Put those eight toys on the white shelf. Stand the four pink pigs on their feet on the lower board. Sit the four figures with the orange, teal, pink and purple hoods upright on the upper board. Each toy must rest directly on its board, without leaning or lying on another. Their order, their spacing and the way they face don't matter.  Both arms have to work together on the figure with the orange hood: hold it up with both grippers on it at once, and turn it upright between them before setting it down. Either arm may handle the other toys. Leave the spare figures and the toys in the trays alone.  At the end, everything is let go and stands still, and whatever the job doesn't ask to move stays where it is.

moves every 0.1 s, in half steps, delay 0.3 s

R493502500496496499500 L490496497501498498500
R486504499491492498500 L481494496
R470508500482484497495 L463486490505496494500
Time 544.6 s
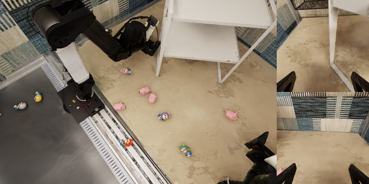C565 R611646272574513566566501425094 L517662396557543570574510433094

R457506498478478496495 L448472489507494490500
R444510498469470494492 L434458488511490486500
R435520497462464497492 L430448487513490482500
R428532496456460499492 L431450486512492484500
R422544497452458501492 L434458488510494487500
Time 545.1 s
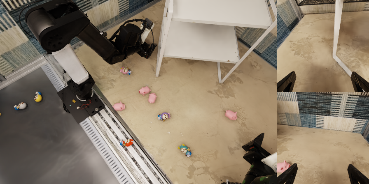C565 R607646272569517570572493431088 L509662393555543571576510435094

R420554497449458505492 L448472489505496494500
R420556497449458505492 L460488487
R420548497450456503492 L477502488
R421536499452456501492 L486510492498504506500
R418530499453454500492 L494514495498504506500
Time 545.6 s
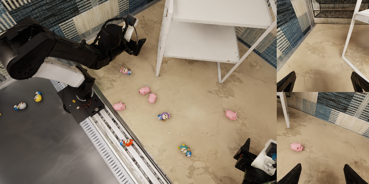C565 R595650271553534577584476452073 L497652392555531578580507441094

R417532498453454500492 L495510496
R416534495453456503492 L497506498
R416534492453456503493 L498504499
R418530489454458501500
R422528487454460498500
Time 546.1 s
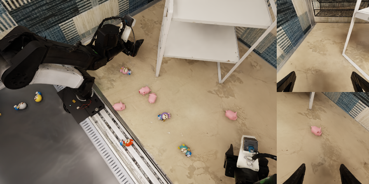C565 R581654271534555576592465484059 L496653391555534576579507440094

R425526484454462495500
R429524482454462495500
R433526480452464497500
R435528477451466496500
R438528476454468495500
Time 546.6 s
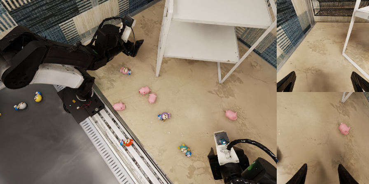C565 R566658271514573567591464520056 L496653390555534576579508439094

R444524475458472496500 L499496502
R458520476465478496500 L499496502
R467514478470482497500 L500496500
R474510481475486496500 L500496500
R478506483478488496500 L502496501
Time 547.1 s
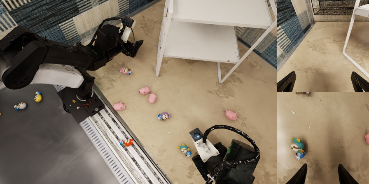C565 R554662270503587549583471548056 L495654391555534576579508439094

R479506484481488498500 L502494501
R484504485484492498500 L502494501
R485504486484492498500 L502494501
R482502487484490498500 L502494501
R484502488484490498500 L502494501
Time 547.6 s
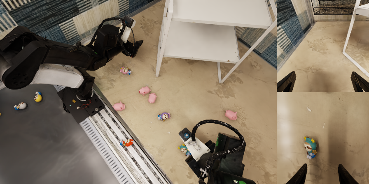C565 R549664269500592540578475558056 L495654390555535576579508439094

R490502487488494499500 L502494501
R494500488490496500500 L502494501
R497500488493498500500 L502496501
R497500488493498500500 L502494501
R496498489493498500500 L502494501
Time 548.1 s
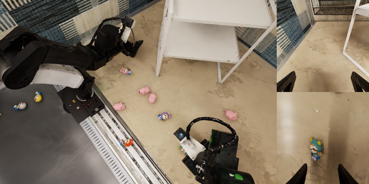C565 R547665269499594535575477562056 L495654390555535576579508439094

R496498489493498500500 L502496501
R497498490493498500500 L502494501
R497498490494500501500 L502496501
R497498490494500501500 L502496501
R497498490494500501500 L502494501
R497498490494498501500 L502496501
R497498490494498501500 L502496501
R499498492 L502496501
R498498493 L502496501
R498498493 L502496501
R498498493 L502496501
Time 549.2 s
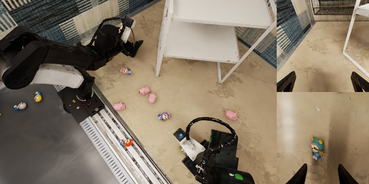C565 R547665268499594534575478563056 L495654391555534576579508439094

R499498494
R499498494
R499498494
R499498494
R499498494
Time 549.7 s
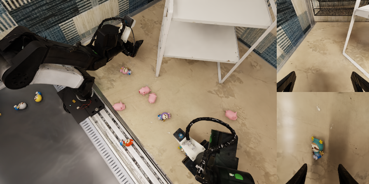C565 R547665268499594534574478563056 L495653391555534576579508439094

R498498496
R498500496
R498502496
hold
hold
R488514509489496502500
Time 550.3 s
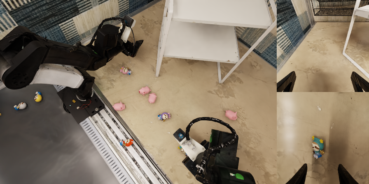C565 R547664268499594533574478563056 L495653391555534576579508439094

R478526519479492504500
R480524520482492504500
R484526515482496504500
R487522510488500503500
R486526512485500504500
R488528506485500504500
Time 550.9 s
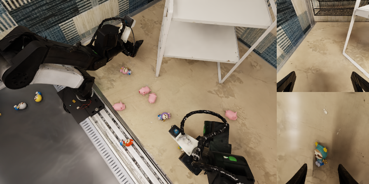C565 R544668270496597523571487569056 L495654391555534576579508439094

R491522506488502503500
R494518505490502503500
R493518502490502503500
R493514502493502502500
R493514500492502501500
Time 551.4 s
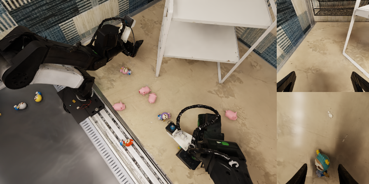C565 R543673272494599513570495571056 L495654391555534576579508439094

R493516500492502501500
R496514499493502502500
R497510498494504501500
R497506498
R497504498
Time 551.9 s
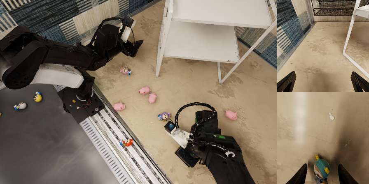C565 R542676272493599509570499572056 L495654391555534576579508439094

R497504498
R497504498
R497504498
R497504498
R497504498
R497504498
R500504497
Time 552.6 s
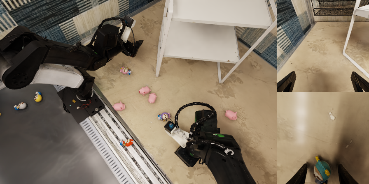C565 R542676272493599508570499571056 L495654391555534576579508439094

hold
hold
R501502498500500500495
R501502498500500500495
R500502497500500500492
R500502497500500500492
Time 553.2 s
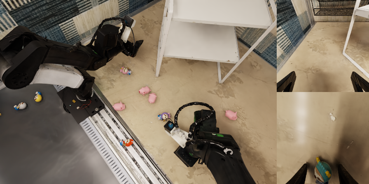C565 R542676272493599508571500570054 L495654391555534576579508439094

R500502497498500499492
R501502496498500499492
R501502496498500499492
R501502496499500502492
R501502496499500502492
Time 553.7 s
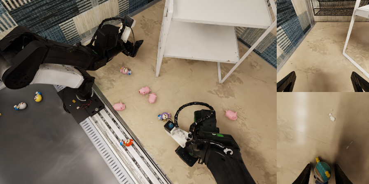C565 R542676272493599508571499570039 L495654391555534576579508439094

R501502496499500502492
R501502496497500500492
R500502497499500502492
R500502497499500502492
R500502497499500502495
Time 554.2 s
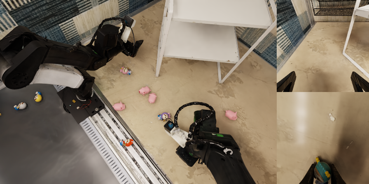C565 R542676272493599508571499570026 L495653391555534576579508439094

R500502497499500502495
R500490497506500499506 L498500496496496499500
R500478497511500498500 L499502492490492497500
R502458504521502498500 L494506485482484494495
R506442509530506497500 L490514480475480494495
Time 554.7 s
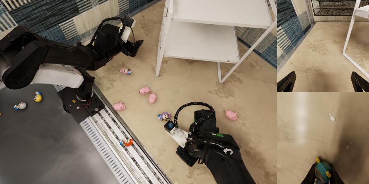C565 R542676272493599508571499570026 L495653391555534576579508439094

R510430520537512498500 L481526476465472494492
R514428531538520499500 L475532474459466494493
R512450524527518500500 L476534479464470498495
R518452536526522502500 L470538480466468499493
R525444551529526502500 L467540478463468500494
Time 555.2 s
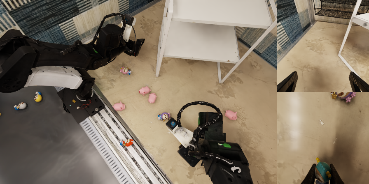C565 R542665276495596527573485567026 L497651387552538576584495445084

R527438558532526501500 L470534477467472500500
R531422568539528502500 L470530477468470499494
R535416571540530503500 L470532477466468499495
R534418565538530503500 L470532477467470500500
R534412568541530506500 L468532476467470500500
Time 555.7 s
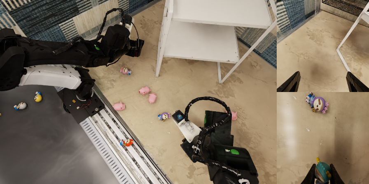C565 R545658282498592538581479555026 L497653383545549575589481459076

R536408569542530504500 L465536474466470502500
R535408566542528504500 L465538474468472503500
R536400569544528505500 L465536474469472504500
R539396569545528506500 L465536474468470506500
R540396567544528505500 L465534474469472504500
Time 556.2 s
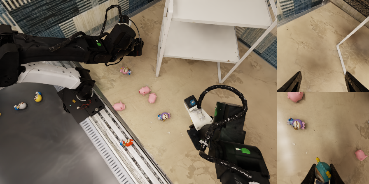C565 R550647292502585553589475537026 L496654379539559570592468476073

R540394567545528506500 L465532474469470504500
R538392566544528508500 L463532470468472503500
R541396566544526508500 L466534469468474506500
R542392564544526508500 L465534466466474505500
R543390562546526509500 L466534465465476504500
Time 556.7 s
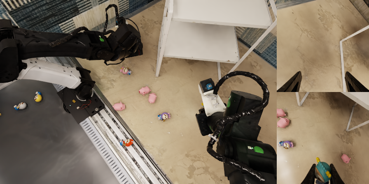C565 R555634301508574567595474518026 L495656375533569565592461495073

R542386561546526509500 L465534464465476504500
R543380560548524509500 L466532462465476504500
R544376558548524509500 L466534462464476505500
R544376555548524509500 L466534462465476506500
R543372552550522510500 L466532462464476505500
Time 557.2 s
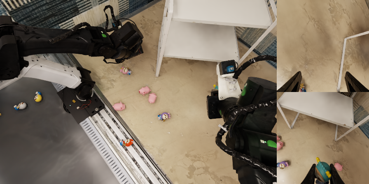C565 R560620310513562577598479501026 L494657372529577557588455515073

R543370550550522510500 L464532461464476505500
R544366548551522508500 L464530461464478505500
R544362545553520509500 L463532460464478505500
R543360542553520509500 L463532460462476507500
R546360539553520509500 L462530461462476507500
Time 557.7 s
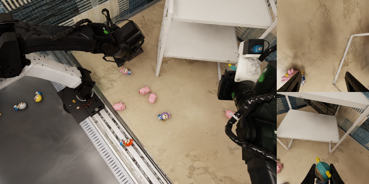C565 R566605318518548586598488486026 L494659367528584546582454533073

R543358542553518509500 L463530460461474506500
R543360542556518509500 L461528458461474506500
R538372536550516507500 L461528458462476507500
R537388545545514506500 L461528458462476507500
R535398551542512504500 L462526461465478506500
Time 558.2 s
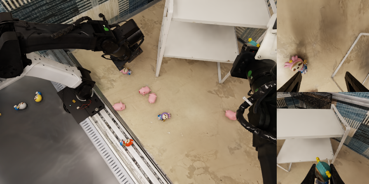C565 R572589327524532592597500475026 L493660363528590534574457551073

R531410546539510502500 L462526464468482509500
R524428541533508500500 L464524468473486510500
R519436534530508497500 L466522469477488510500
R516434532528506496500 L464520471480490513500
R515436526526506495500 L465520474482492514500
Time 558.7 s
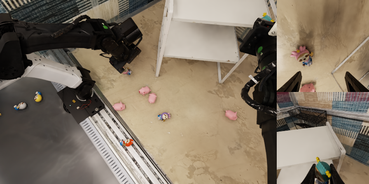C565 R576582336527522594595508471026 L493662359529593524566462565073

R513436520526506495500 L464520475485492514500
R511436516525506494500 L464520478486494515500
R509436514525504494500 L464518481486496515500
R508438516525504494500 L464518481489496514500
R505440516524502495500 L464518481489496514500
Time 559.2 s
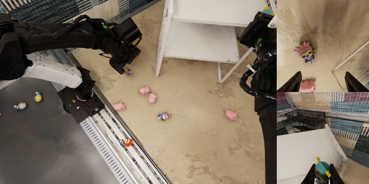C565 R579583342529521594595510469026 L493662358530593521563464569073

R504440515522502494500 L464518481489498514500
R503438510522502494500 L464518481491498516500
R502438504522502494500 L464518481491498516500
R500440500522502494500 L463518482491498516500
R500440500522502494500 L463518482491498516500
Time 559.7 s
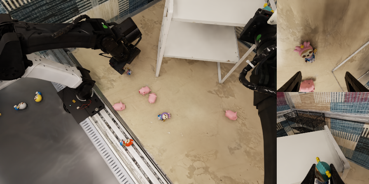C565 R580583345529520594594510469026 L493662358530593520563465569073

R500440500522502494500 L464518481491498516500
R500440500522502494500 L464518481491498516500
R500440500522502494500 L463518482491498516500
R500444500521502496500 L463518482491498516500
R500450500518502496500 L464518481491498516500
R501462498512502497500 L464518481491498516500
R501472498510502497500 L463518482491498516500
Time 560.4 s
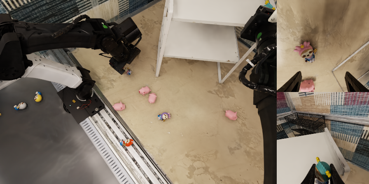C565 R580580345529516594594510469026 L493662358530593520563465569073

R500478497507502498500 L464518481491498516500
R500482497507502498500 L464518481491498516500
R500482497506500499500 L463518482491498516500
R501482498506500499500 L463518482491498516500
R502482497 L464518481491498516500
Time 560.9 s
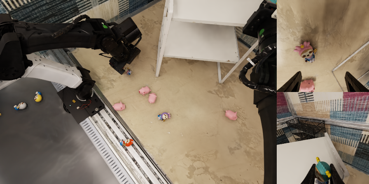C565 R580578346530513594594510468026 L493662358530593520563465569073

R502484497 L464518481491498516500
R502486497 L463518482491498516500
R502486497 L463518482491498516500
R502486497 L464518481491498516500
R501486498 L464518481491498516500
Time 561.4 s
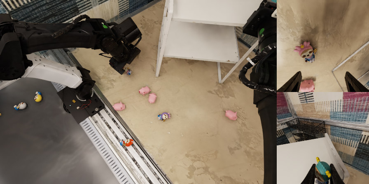C565 R580577345530512595594510468026 L493662358530593520563465569073

R501486498 L463518482491498516500
R501486498 L463518482491498516500
R501488498 L464518481491498516500
R501490498 L464518481491498516500
R501490498 L463518482491498516500
R501492498 L463518482491498516500
R501494498 L464518481491498516500
R501494498 L464518481491498516500
R501496498 L463518482491498516500
